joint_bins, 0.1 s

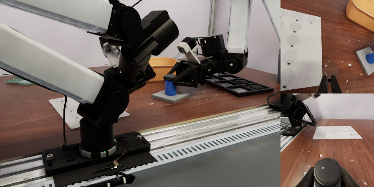R joints 31 118 27 75 -62 -13, 220 3 56, -7 98 -16, 100 7 -1, 39. L joints -77 33 16 -42 -46 -75, 147 186 75, 77 -18 -61, 4 -94 33, 7. Camera -429 419 266, 86 -41 -32, -43 -90 0

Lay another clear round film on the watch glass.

128 128 128 128 128 128 93 137 130 129 138 140 152 5
